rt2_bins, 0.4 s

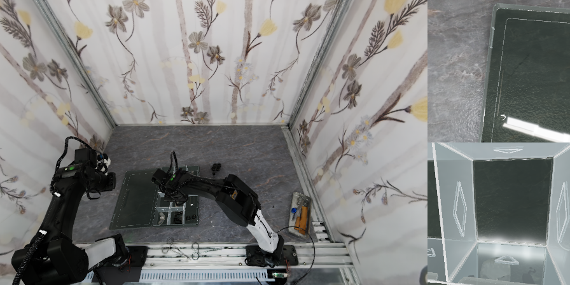R 236 100 47, 22 16 -96, 3 -99 -15, 32. L 238 365 162, 32 5 -95, 16 -99 0, 20. Camera -130 -74 887, 64 0 -77, -1 -100 0

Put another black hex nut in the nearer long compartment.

0 129 126 165 128 128 127 169 128 128 128 128 128 128 201
